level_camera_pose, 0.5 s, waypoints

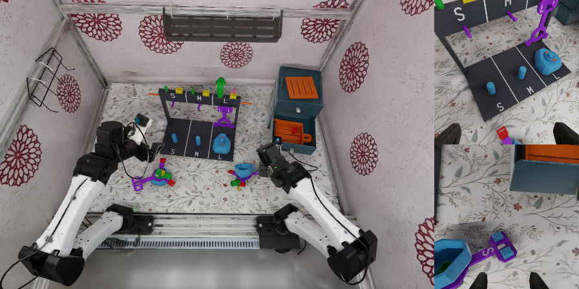R 223 821 355, 11 83 54, 99 -5 -12, 39. L -222 716 408, 47 58 67, 82 0 -57, 88. Camera 972, 1 88 48, 100 -2 0
R556705339511583554599495488039 L444679352547558567582500443088

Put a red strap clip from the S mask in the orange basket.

R526707320517593532598486489042 L444679352547558567582500443087
